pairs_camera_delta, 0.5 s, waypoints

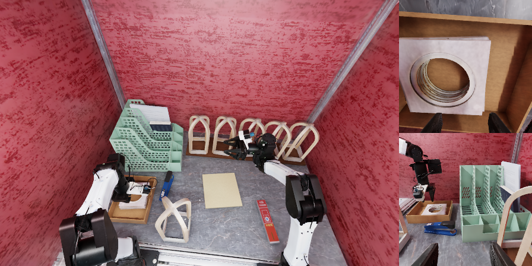R 131 68 806, -100 -8 2, 8 -73 68, 50. L -331 292 777, -4 66 75, 0 75 -66, 45. Camera 872, 3 -69 -72

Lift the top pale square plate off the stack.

R: position x=+0 y=+0 z=+1 rotation rx=-0.4 ry=+0.1 rz=+0.1 grip=+1 | L: position x=+1 y=+11 z=-5 rotation rx=-2.5 ry=+0.3 rz=-0.3 grip=+1
